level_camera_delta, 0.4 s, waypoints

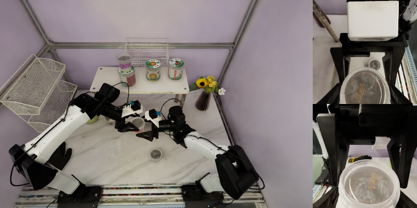R -73 619 368, -100 7 -3, -3 0 100, 77. L -82 589 373, 76 65 0, 1 -1 -100, 69. Camera 885, 1 77 64, 100 -1 0

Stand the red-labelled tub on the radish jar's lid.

R495505506498500500501 L499500500501499500498
